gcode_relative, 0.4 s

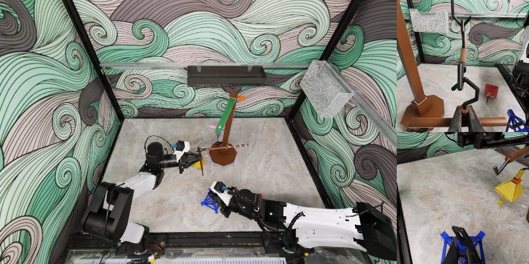R 150 11 151, 49 76 -42, 85 -53 5, 10. L 281 64 229, 13 -99 -1, -99 -13 0, 10. Camera -135 75 876, 65 -1 -76, -1 -100 1

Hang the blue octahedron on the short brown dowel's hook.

T1 G91 G1 X12.5 Y14.0 Z-3.5 A0.0 B-0.2 C-0.7 S0.0
T2 G91 G1 X0.0 Y0.0 Z0.0 A0.0 B0.0 C0.0 S0.0
